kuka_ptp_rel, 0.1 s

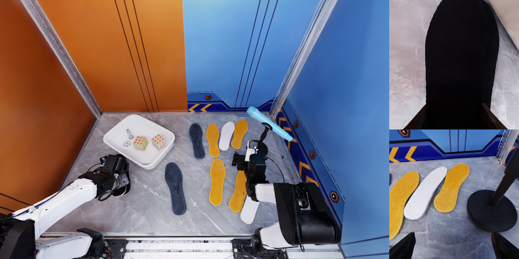R joints 1 89 21 43 5 3, 381 -313 81, 91 -8 -41, -9 -100 -1, 92. L joints -14 74 34 -30 -22 -40, 258 304 47, 40 29 -87, 51 -86 -5, 64. Camera -61 -64 788, 65 0 -76, 0 -100 -1

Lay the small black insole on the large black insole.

L: PTP_REL {A1 0.06, A2 0.56, A3 -0.15, A4 0.84, A5 -0.02, A6 -0.03}
L: GRIP(23.2)
